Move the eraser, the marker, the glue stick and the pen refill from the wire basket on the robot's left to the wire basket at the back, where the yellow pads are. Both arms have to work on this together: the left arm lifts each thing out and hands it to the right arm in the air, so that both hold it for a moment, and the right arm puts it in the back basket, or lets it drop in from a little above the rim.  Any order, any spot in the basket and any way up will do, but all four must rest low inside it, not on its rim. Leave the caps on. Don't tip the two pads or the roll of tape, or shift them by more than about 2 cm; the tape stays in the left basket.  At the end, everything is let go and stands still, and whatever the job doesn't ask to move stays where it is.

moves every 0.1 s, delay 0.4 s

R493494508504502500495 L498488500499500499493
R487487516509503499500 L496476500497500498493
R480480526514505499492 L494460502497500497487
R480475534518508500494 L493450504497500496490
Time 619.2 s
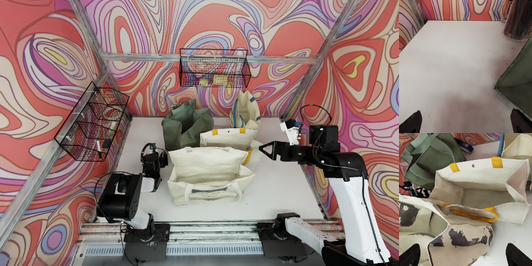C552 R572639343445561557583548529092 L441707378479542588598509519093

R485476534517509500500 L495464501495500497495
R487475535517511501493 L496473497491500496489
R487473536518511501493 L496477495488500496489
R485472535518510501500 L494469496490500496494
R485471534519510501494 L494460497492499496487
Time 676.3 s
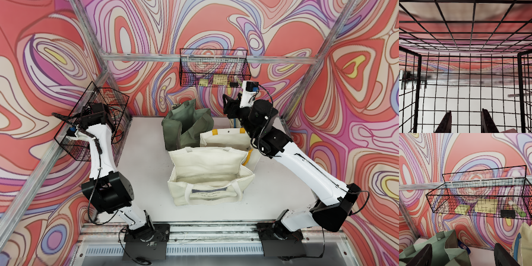C552 R536607385469498595593517531067 L390659353443582501502500600030

L498492501499499499500
L496488501499499503500
L495486501499499507500
L497481503501503508500
L499475505502506510500
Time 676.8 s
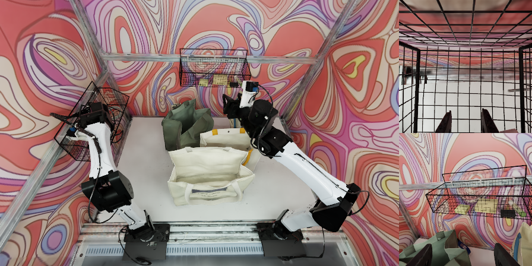C552 R536607385469498595593517531067 L391659353446584501502500600030

L503465506504513511500
L508455508507518512500
L511452506509523511500
L513454506510525511500
L513463509509527509495
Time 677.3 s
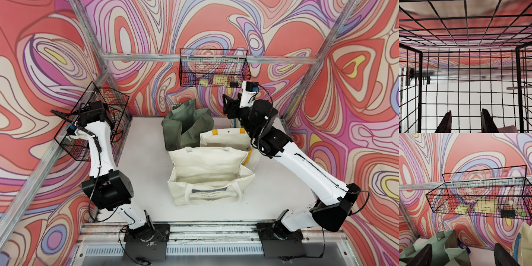C552 R536607385469498595593517531067 L391657353443582501507503600030

L515472512507529507495
L514477514506529506492
L513477514506529505494
L513475513507529505492
L512474512508529505493
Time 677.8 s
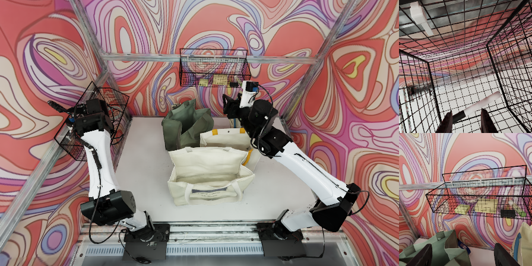C552 R536607385469498595593517531067 L397644350440577523536500593026

L512475511508529505494
L512475512508530505500
L512475513508530504500
L512475513508531504500
L514473513509531504500
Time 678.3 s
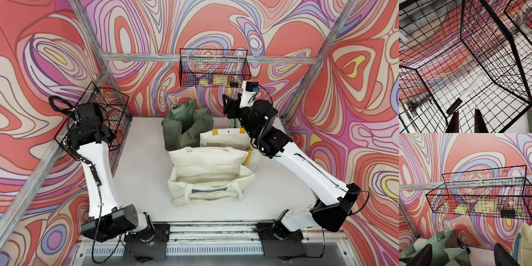C552 R536607385469498595593517531067 L402639349450575542565500576013

L515470512509532504500
L517467510510532504500
L517469509509531504500
L514477511508523503500
L510485513506516502500
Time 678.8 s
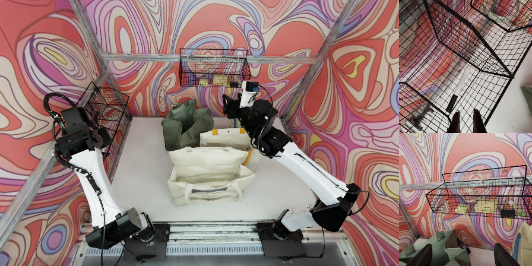C552 R536607385469498595593517531067 L405637349466575557586500551012

L506488512506510501500
L502486511507506502500
L500485511507504502500
L499484511507503502500
L498485510507502502500
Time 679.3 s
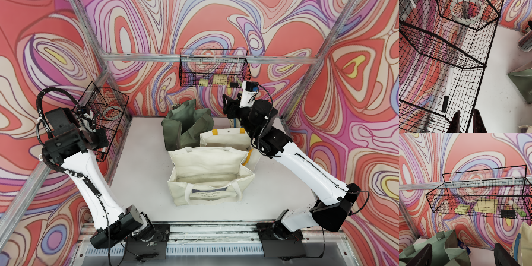C552 R536607385469498595593517531067 L409632349481574565595499530012

L497489508505501502500
L497494505503500502500
L498496503
L498498501
hold
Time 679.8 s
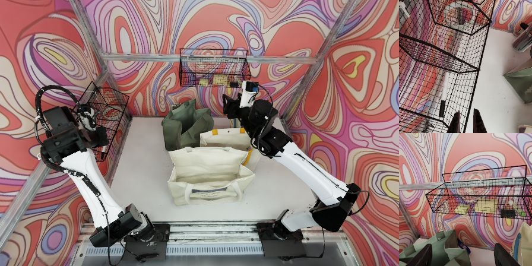C552 R536607385469498595593517531067 L410630351483570569596498526012

hold
hold
hold
L497505505496502502518
L494510510493505504518
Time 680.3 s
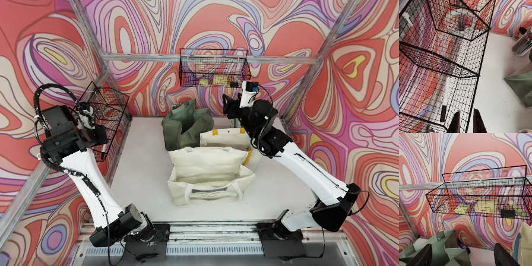C552 R536607385469498595593517531067 L409628352482569570597499526012

L490517515487509507510
L489524516482512509500
L489527515479514510500
L489529510478514511500
L489530502478515511500
L488531496479516512500
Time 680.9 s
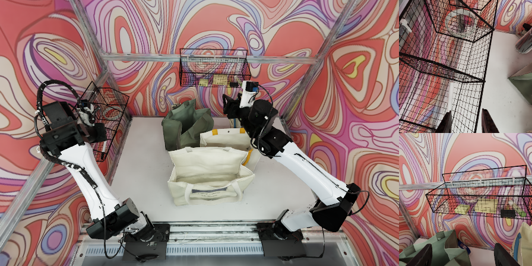C552 R536607385469498595593517531067 L405631357482573566598506520030

L489534495482516510500
L490535497486516508500
L495529497490512505500
L493526499494510504500
L492522500498507503500
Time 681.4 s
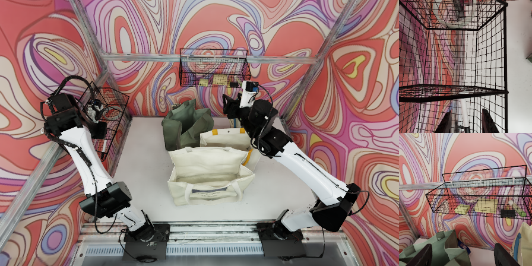C552 R536607385469498595593517531067 L399641362483584552598521499030

L494517499499505502500
L496511499501504502500
L498505499503504502500
L500504498503503501500
L502505496
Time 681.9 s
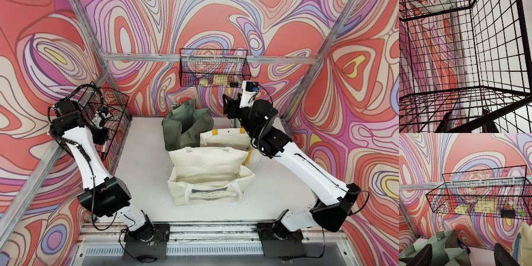C552 R536607385469498595593517531067 L396652363485588546596524485030

L504506496
L505507495501500499500
L504505495
L504505496
L505506495
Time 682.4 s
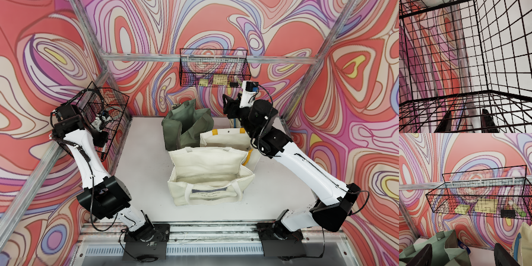C552 R536607385469498595593517531067 L395655364484586548595526483030

L506508494
L506505494
L505502494
L505501495
L505501494
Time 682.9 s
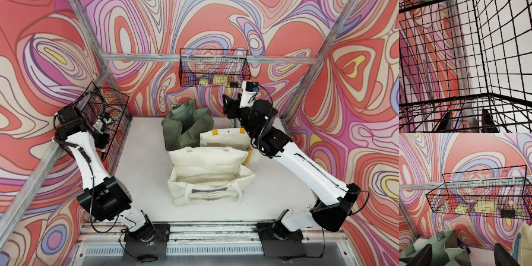C552 R536607385469498595593517531067 L395658363484586548595527483030

L505501494
L505501494
L505501495
L504501496
L503501497
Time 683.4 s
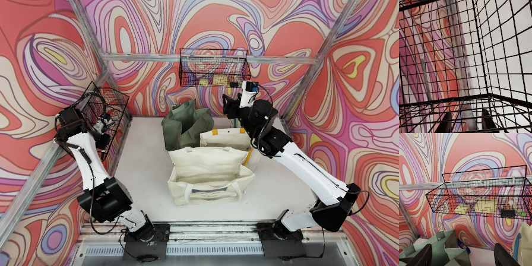C552 R536607385469498595593517531067 L395658363484586549595527484030

L502502498
L501502498
L501501499
hold
hold
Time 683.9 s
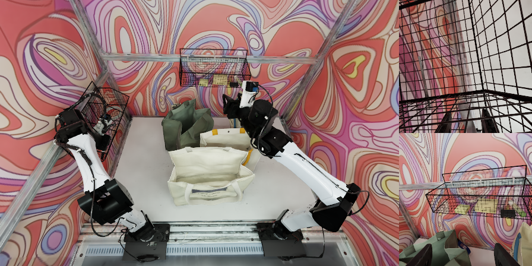C552 R536607385469498595593517531067 L396658362484586549595527484030

hold
hold
hold
L500501500500500500495
L500502500500500500495
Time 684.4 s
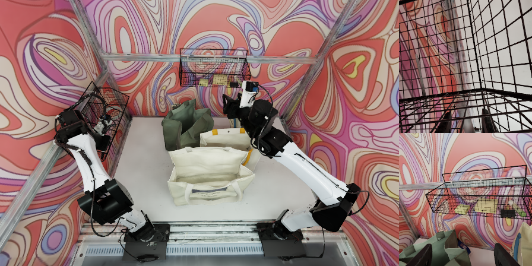C552 R536607385469498595593517531067 L396658362485586549595526484030

L500502500500500500492
L500502500500500500492
L500502500500500500492
L500501500500500500492
L499501500500500500493
L500502500499500500494
L500502500499500500495
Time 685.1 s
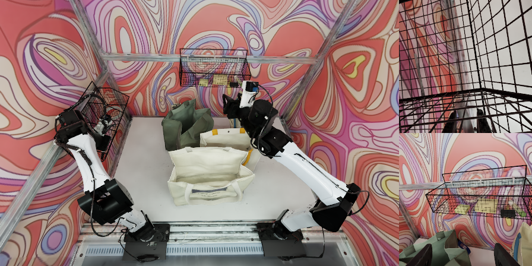C552 R536607385469498595593517531067 L396659362485586548595525484017

L500502500499500500495
L500501500499500500495
L499501500499500500495
L500501500499500500506
hold
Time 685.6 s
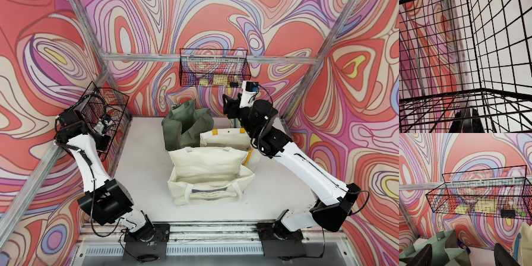C552 R536607385469498595593517531067 L396658362485586549595526484009

L502498500500500499500
L504495500500500497500
L506491500500500496500
L507488500501500496500
L510481502503500495500
L513477502504500493500
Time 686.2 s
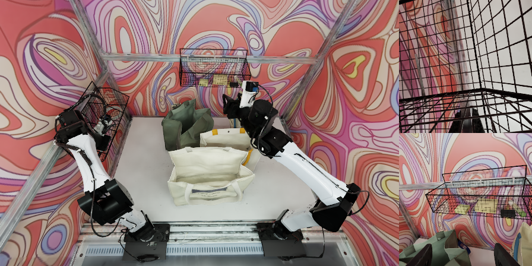C552 R536607385469498595593517531067 L396658362485586548595525484010

L518471503505500492500
L521469502506501490500
L525470501506501488500
L529471501506501487500
L532472502506500486500
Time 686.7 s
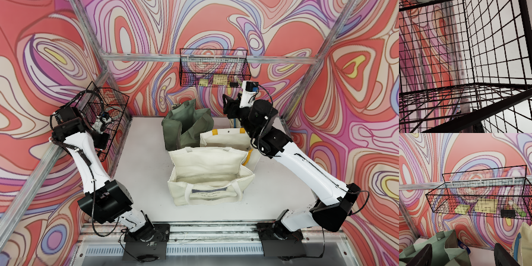C552 R536607385469498595593517531067 L399651361489586550597521486010

L534473503505500486500
R494501496500500501500 L536474506505500486500
R487503492500500503500 L538476509505500485500
R475506486499501506495 L540480511505499484500
R468508482499502509495 L539483512504498483500
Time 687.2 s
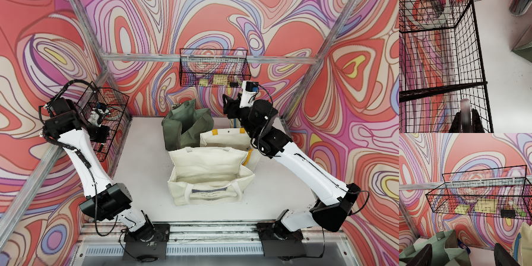C552 R536607385469498595593517531067 L408639361498582557599511488009

R467508481499503511493 L541484514504497483500
R469508483499504512500 L542483516504497482500
R482504490499505510500 L532487513503497486500
R486502491500505510500 L532486514503497486500
R487501491500505509500 L534486515502496485500
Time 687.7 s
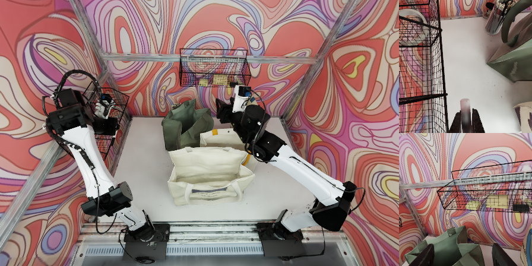C552 R524609378466498594591522534061 L422631364510578562599495490009

R482502488500505510500 L542484518502497483500
R485503492500504507500 L531487514502497487500
R486503493499504507495 L530487514501496487500
R487501492500504508495 L532486515501496486500
R482500487500503510495 L540483518502496484500
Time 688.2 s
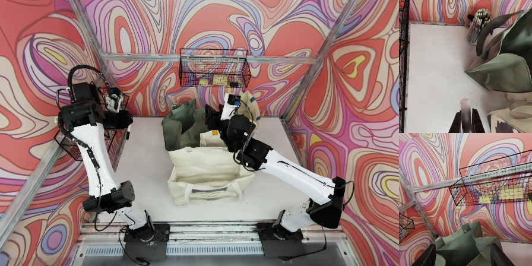C552 R515611372468496595590531532059 L437627369522574563597479492009

R485498489500502508500 L532487514501497487500
R485497490500503509495 L531486515502496486500
R486496490500503509500 L533483518503496486500
R481495487500503511500 L540482520503496484500
R486493490501503509500 L532484518503497487500
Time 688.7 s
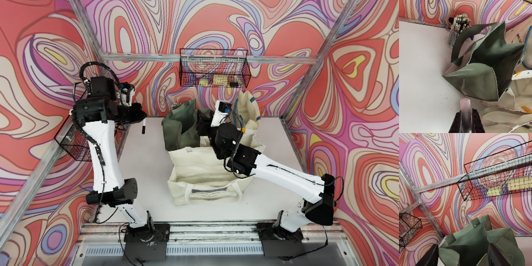C552 R507615368469496595588536531053 L451624372532571562593463495009

R484493489501503510500 L531484518503495487500
R484494489500503511500 L531483518503495486500
R481493487500503511500 L533482518504496487500
R487494490500502509500 L523484517504496490500
R490494492500503508495 L517485517504496492500
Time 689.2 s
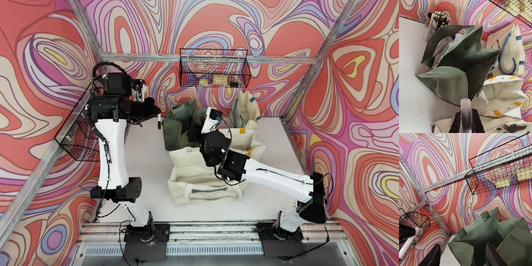C552 R500618364470495595586542529050 L463621376540567562586449500009

R491494493500503508495 L515486516505496493500
R489494492500502508495 L517487514505497493500
R489496492500502507500 L516488513505498494500
R491496494500502506500 L512488511505497495500
R493495495500502506500 L509487511505497496500
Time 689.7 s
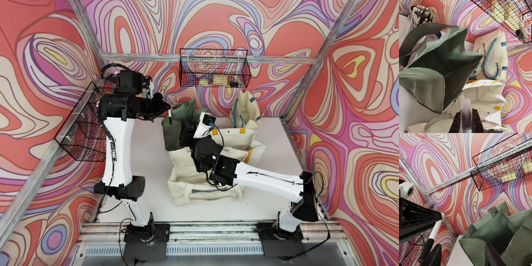C552 R493618360472494596583549527045 L473618379546562563578438504009

R494494495500502505500 L509488510505498497500
R494495494500501505500 L509489510505498497500
R493495494500501505500 L510489511505498497500
R494496495500501504500 L508490511505498498500
R496495497501501503500 L505491511505499499500
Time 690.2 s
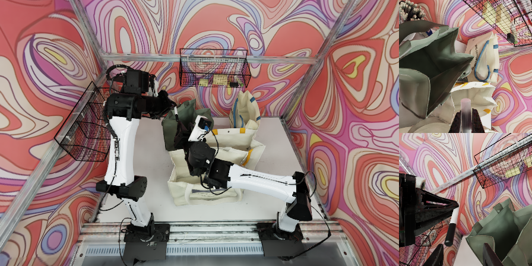C552 R489619358473493596581552527043 L479617380549560563574433506009

R498495498 L502492511505499499500
R499495499 L502492509506499500500
R499496499 L501492508506499500500
R498497499 L501492508505499500500
R498497498 L501490504505500500500
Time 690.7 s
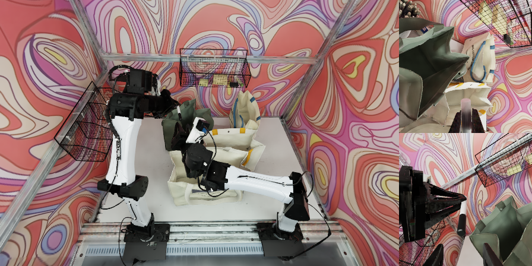C552 R488619356473492596580555526043 L481616381550559563572431507009

R498498499 L501491503504500500500
R499498499 L501497503
L501502503
L500503502
L500504502
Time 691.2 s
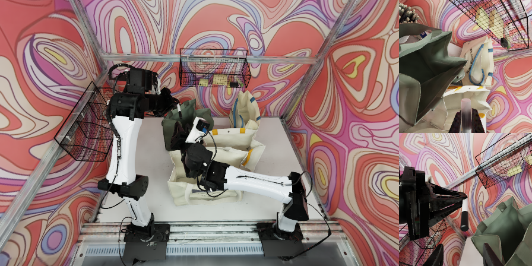C552 R487618356474491596579555526043 L481614382550556566572430504009

L500504501
L500502500
hold
L500500498
L500500498
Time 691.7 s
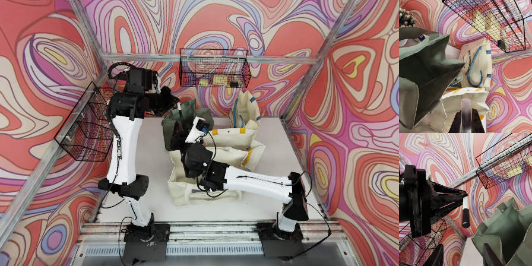C552 R487618356474491596579555526043 L481614383550556567572431504009

L500500498
L500500498
L500500498
L500500498
L500500498
hold
L499499498
L499498498
L499498498
R501498511 L499498498
R501497520 L500497498
R501497519 L500498498
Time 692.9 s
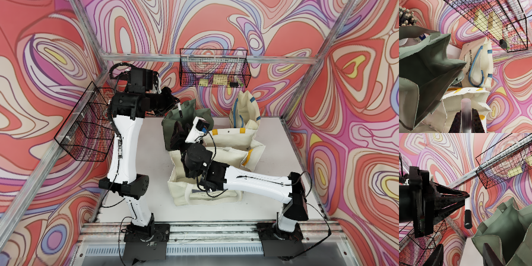C552 R487618356474491596579555526043 L481615383550556566572431504009

R500499522 L499497498
R497501519 L499497499
R495501518 L500498499
R495502517 L500498500
R496502512 L500498500
R496502510
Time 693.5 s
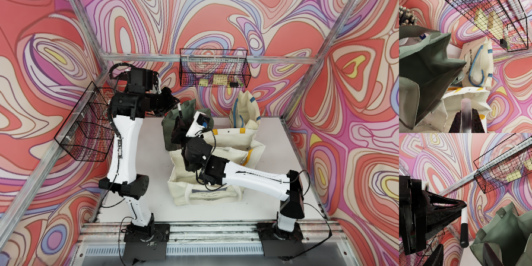C552 R488616362476491597579556525043 L481615383550556566572431505009

R496501509
R496501511
R496501512
R497502512
R497503508498498500495
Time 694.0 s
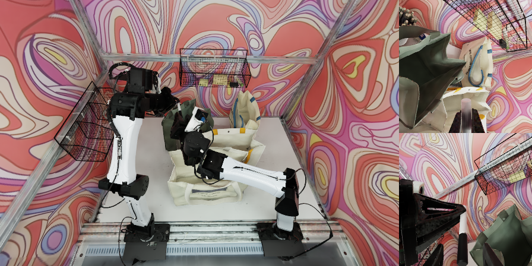C552 R487616366476491597580555525043 L481614383550556566572431504009

R498503505498498500495
R499502503499498500492
R499502503499499500492
R499502503499499500492
R499502503499499501492
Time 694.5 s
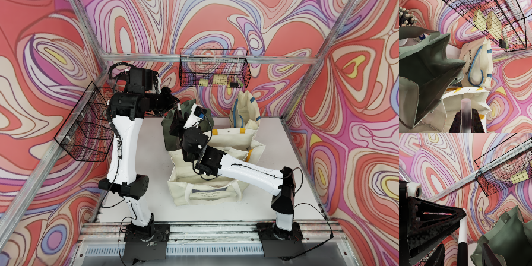C552 R486616369475492597580555525039 L481614383550556566572431504009

R500501502500499501492
R500501501500500500492
R500501500500500500492
R500501500500500500492
R500501500500500500492
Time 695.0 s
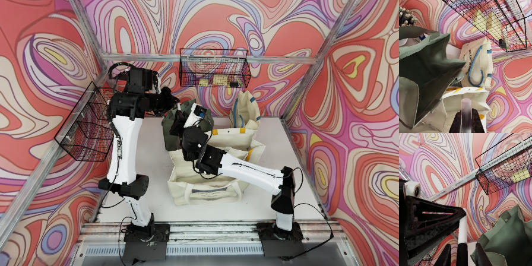C552 R486616370474492596579556526024 L481614383550556566572431504009

R500501500500500500493
R500501500500500500494
R501501500500501500495
R501501500500501500495
R501501500500501500495
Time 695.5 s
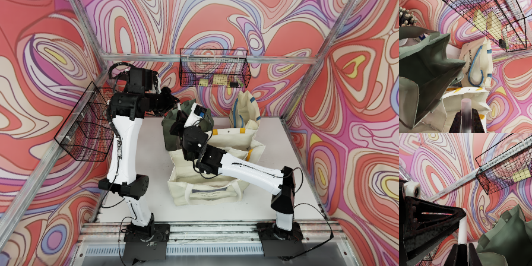C552 R485616370474492596579556526011 L481614383550556566572431504009

R501501500500501500506
hold
hold
hold
L500501500500500500522
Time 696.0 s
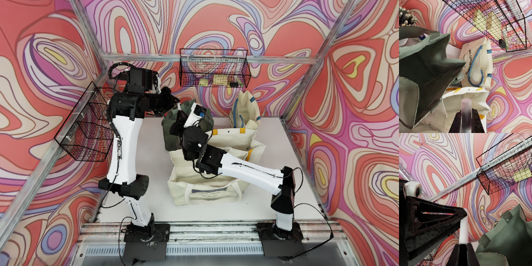C552 R485616370474492596579556526010 L481614383550556566572431504009

L500501500500500500522
L500501500500500500513
hold
hold
hold
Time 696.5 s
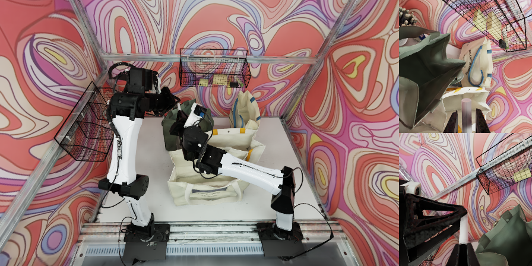C552 R485616370474492596579556526010 L481614383550556566572431504030

L495496496
L490493492501498500500
L484491488500497500500
L479490484500496501500
R506499508501500498500 L466492484500494504500
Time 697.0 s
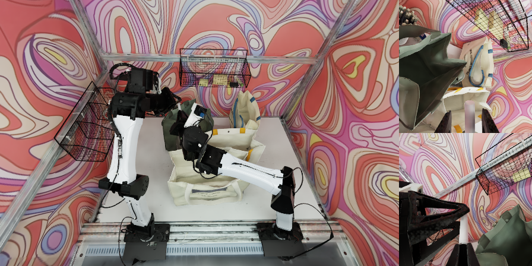C552 R486616370474492596579556526010 L481615383550556566572431505030

R512497515501500496500 L459496483500493507500
R512497514501500496500 L467498486499495506500
R518491519502499495500 L466503491499495510500
R522487521503498493500 L464507496500495513500
R523484521503498493500 L461516504498494515500
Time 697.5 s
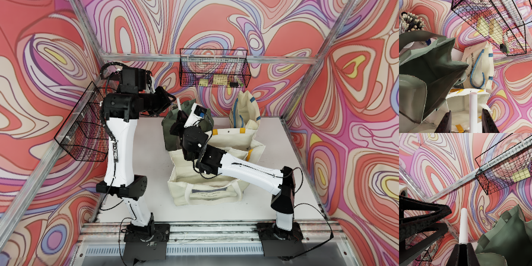C552 R487617372475492597580555525010 L473611380544556570573432508030

R529479524504498493500 L460522508496494516495
R531474523504497493500 L461518507497495516495
R532472523504497492500 L459518509497495517495
R525473514504496495500 L469516508497497513500
R524473513504496495500 L468518507496497514492
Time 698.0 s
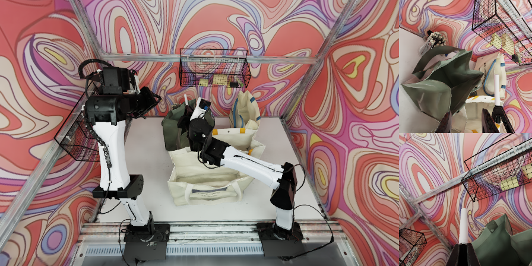C552 R494620384478494597585547522010 L459610378531558575580441512028

R525470515505496494500 L465518506496497514492
R529467519506496494500 L458521507495496516495
R525465512506497496500 L466517506496497513500
R526464513506497496500 L466514504497498514495
R525465515506496495500 L464514504497498514500
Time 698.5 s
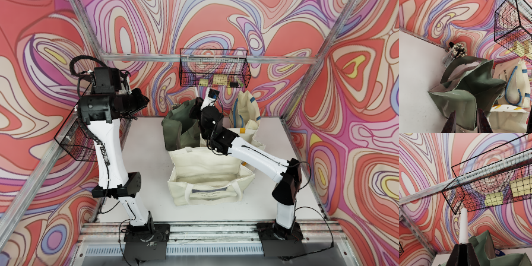C552 R503619396478495598590537522010 L447613380518561577588455515017

R527466519506496494500 L457515502497497516500
R522471514506497495500 L466509500499498513500
R521477517505497494500 L469506497500499513500
R518484520504496492500 L469503496501499513500
R520483525505496492500 L464505495500499514500
